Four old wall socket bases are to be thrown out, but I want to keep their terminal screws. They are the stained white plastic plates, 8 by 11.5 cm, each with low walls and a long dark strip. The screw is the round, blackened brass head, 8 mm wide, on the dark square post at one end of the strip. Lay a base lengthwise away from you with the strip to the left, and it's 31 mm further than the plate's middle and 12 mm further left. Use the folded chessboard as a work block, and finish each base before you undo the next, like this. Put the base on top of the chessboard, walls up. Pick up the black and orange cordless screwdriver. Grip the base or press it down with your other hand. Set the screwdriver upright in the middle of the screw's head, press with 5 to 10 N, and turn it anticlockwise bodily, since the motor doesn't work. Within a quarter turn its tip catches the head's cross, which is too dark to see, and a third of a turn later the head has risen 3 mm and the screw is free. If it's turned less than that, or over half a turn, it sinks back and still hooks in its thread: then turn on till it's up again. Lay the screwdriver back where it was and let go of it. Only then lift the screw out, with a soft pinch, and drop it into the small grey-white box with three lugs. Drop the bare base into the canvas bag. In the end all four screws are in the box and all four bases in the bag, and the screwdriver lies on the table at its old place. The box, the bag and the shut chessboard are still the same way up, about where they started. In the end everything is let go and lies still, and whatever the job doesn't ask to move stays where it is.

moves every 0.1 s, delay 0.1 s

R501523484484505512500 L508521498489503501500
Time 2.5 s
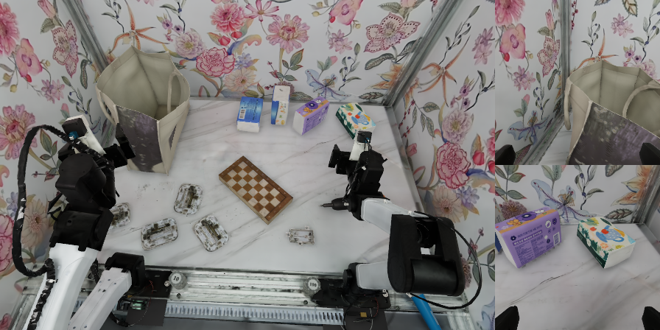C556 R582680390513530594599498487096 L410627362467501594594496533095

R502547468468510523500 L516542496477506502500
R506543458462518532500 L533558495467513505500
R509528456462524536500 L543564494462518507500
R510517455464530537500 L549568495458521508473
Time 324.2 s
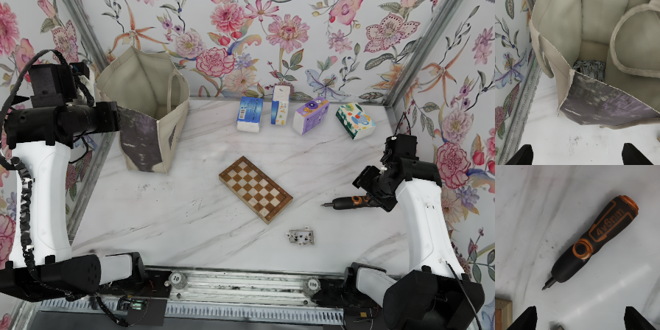C556 R586679348506594533575517436068 L410629374489567573599500514068

hold
hold
hold
hold
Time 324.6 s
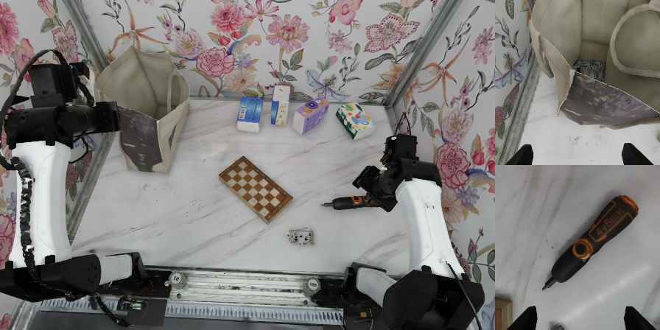C556 R586679348506594533575517436068 L410629374489567573599500514068

hold
hold
hold
hold
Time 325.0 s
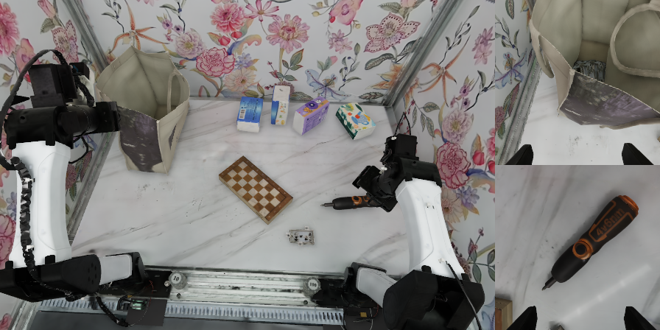C556 R586679348506594533575517436068 L410629374489567573599500514068

done
